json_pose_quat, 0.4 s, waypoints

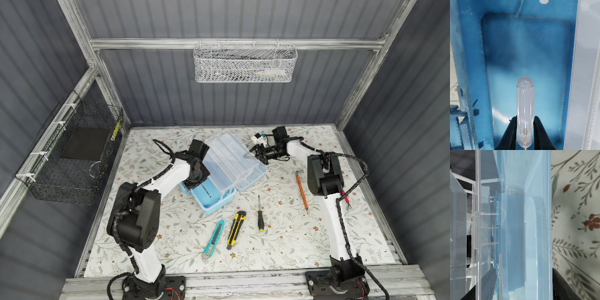R 498 -47 51, -6 95 -30, 17 -29 -94, 53. L 374 171 78, 32 -6 -94, 53 -82 24, 15. Camera -120 84 879, 63 -3 -77, -4 -100 1
{"right": {"position": [0.498, -0.047, 0.051], "rotation": [0.591, -0.802, -0.085, -0.028], "gripper": 0.053}, "left": {"position": [0.374, 0.171, 0.078], "rotation": [0.080, 0.941, 0.292, 0.148], "gripper": 0.015}}

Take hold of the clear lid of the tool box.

{"right": {"rotation": [0.592, -0.801, -0.083, -0.027], "gripper": 0.049}, "left": {"position": [0.379, 0.168, 0.050], "rotation": [0.075, 0.941, 0.293, 0.153], "gripper": 0.000}}
